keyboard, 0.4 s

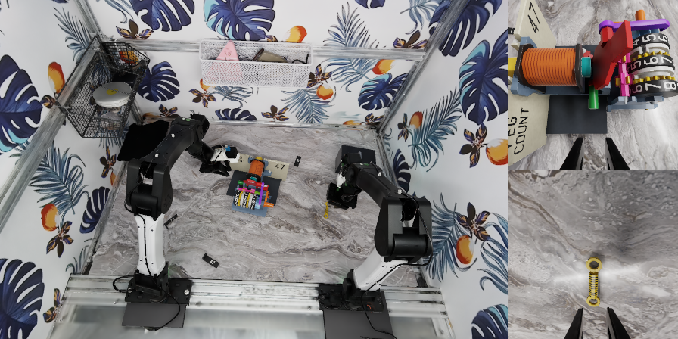R 310 879 446, -14 99 8, 95 15 -28, 21. L -83 797 534, 64 76 -14, -23 1 -97, 19. Camera 936, 2 83 56, 100 -2 0

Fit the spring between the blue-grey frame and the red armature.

R> a4 f13 w2 i4 l1 L> x1
